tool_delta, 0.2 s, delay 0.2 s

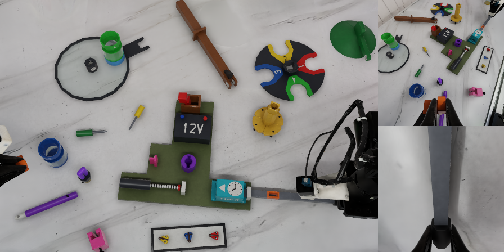R 322 819 204, 0 100 0, 8 0 100, 22. L -268 629 208, 66 62 42, 54 0 -84, 9. Camera 853, 1 91 41, 100 -1 0

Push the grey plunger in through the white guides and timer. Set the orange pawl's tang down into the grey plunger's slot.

R513499500500500500478 L500500500500500500491
